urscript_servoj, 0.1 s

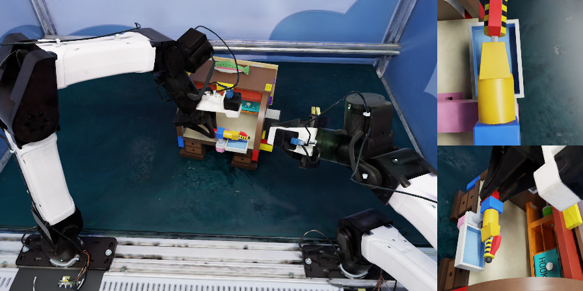R joints 22 27 25 -19 -31 -64, 184 -138 203, 55 77 -33, 65 -14 75, 28. L joints -40 100 83 -55 23 62, 250 5 141, -5 -47 -88, -96 25 -8, 17. Camera -296 -34 686, 67 3 -74, 4 -100 0
servoj([0.3807, 0.4647, 0.4427, -0.3391, -0.5339, -1.1158]) # right
rq_move(182) # right
servoj([-0.6959, 1.7406, 1.4449, -0.9515, 0.3986, 1.0818]) # left
rq_move(211) # left

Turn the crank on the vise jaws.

rq_move(181) # right
servoj([-0.6817, 1.7969, 1.5278, -1.0630, 0.4279, 1.0889]) # left
rq_move(255) # left
